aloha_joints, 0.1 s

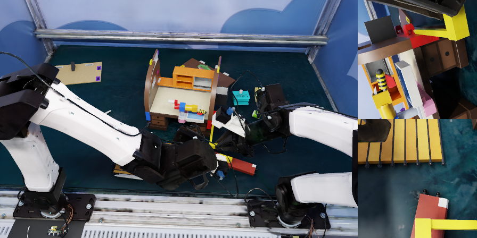R joints 15 60 25 -28 -45 -56, 168 -135 74, 10 76 -65, 99 -14 0, 10. L joints -89 96 51 -4 -62 57, 152 -53 130, 88 -29 -37, -27 32 -91, 51. Camera -296 -34 686, 67 3 -74, 4 -100 0
[-1.549, 1.673, 0.896, -0.068, -1.084, 0.994, 0.52, 0.270, 1.056, 0.442, -0.492, -0.780, -0.978, 0.10]

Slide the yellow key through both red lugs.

[-1.549, 1.673, 0.896, -0.068, -1.084, 0.994, 0.52, 0.246, 1.070, 0.436, -0.469, -0.815, -1.019, 0.00]
